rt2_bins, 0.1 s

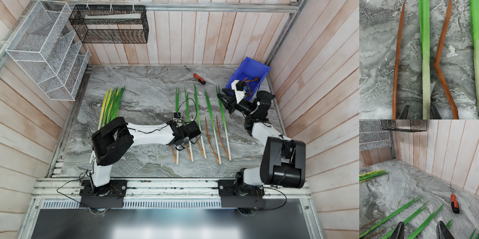R 372 -223 214, 68 73 -10, 73 -68 -2, 32. L 246 -16 23, 47 4 -88, 1 -100 -3, 22. Camera -140 -26 895, 48 -1 -88, 0 -100 1

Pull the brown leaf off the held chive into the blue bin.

0 128 128 128 128 128 128 170 128 128 128 128 128 128 200
